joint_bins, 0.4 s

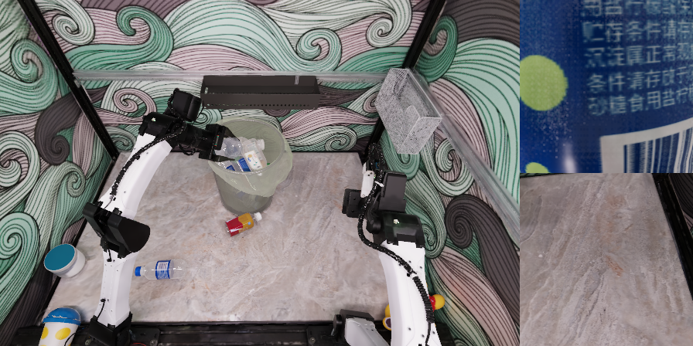R joints -8 59 64 -47 -1 -1, 298 -348 278, 75 -10 -66, -13 -99 0, 68. L joints -22 129 149 -69 36 -96, 448 4 320, 26 -75 -61, 76 -23 61, 58. Camera -128 -64 881, 65 -1 -76, -1 -100 1

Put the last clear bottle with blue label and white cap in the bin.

128 128 128 128 128 128 187 128 124 121 132 127 127 47
